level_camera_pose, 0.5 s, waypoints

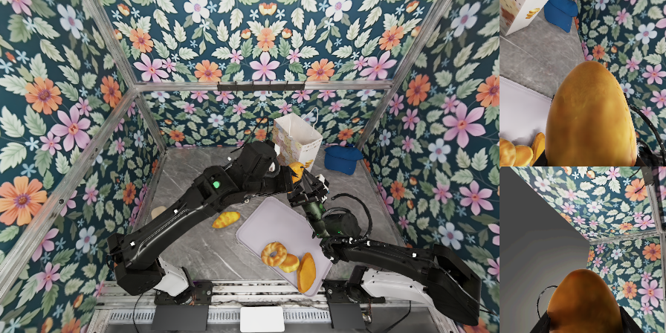R 134 488 370, -43 -51 74, -57 79 21, 50. L 114 482 339, 76 52 39, 64 -72 -27, 49. Camera 881, -1 77 63, 100 1 0
R534622343457449574443579521050 L529621335576552539564428473049

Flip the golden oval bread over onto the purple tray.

R533622342455450574442579519078 L529620335576552539563427473046
